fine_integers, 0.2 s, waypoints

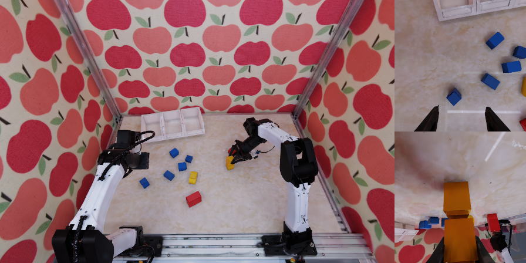R 360 -113 79, -20 61 -76, -97 -24 6, 32. L 294 301 186, 49 -1 -87, -1 -100 0, 56. Camera -126 43 883, 64 2 -77, 0 -100 -2
36037,-11303,7885,-20598,16549,8102,3181,29420,30076,18552,30374,-142,7891,5572

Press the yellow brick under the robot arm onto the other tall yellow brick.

36129,-11491,7877,-20590,16574,8113,1849,29419,30065,18547,30368,-150,7905,5596
